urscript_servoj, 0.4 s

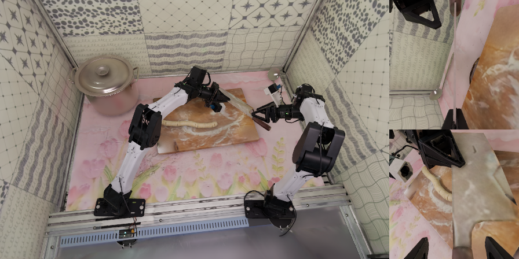R joints -17 101 78 -61 -60 -51, 364 -262 174, 31 81 -50, 69 -55 -46, 60. L joints -33 142 124 -20 51 102, 451 -141 148, -1 -93 -37, -34 35 -87, 3. Camera -185 20 944, 51 -1 -86, 1 -100 2
servoj([-0.3016, 1.7552, 1.3598, -1.0636, -1.0391, -0.8846]) # right
rq_move(87) # right
servoj([-0.5759, 2.4715, 2.1579, -0.3459, 0.8982, 1.7730]) # left
rq_move(246) # left

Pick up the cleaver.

servoj([-0.3104, 1.7670, 1.3844, -1.1095, -1.0201, -0.8958]) # right
servoj([-0.5712, 2.4714, 2.1867, -0.3187, 0.9254, 1.7325]) # left
rq_move(255) # left
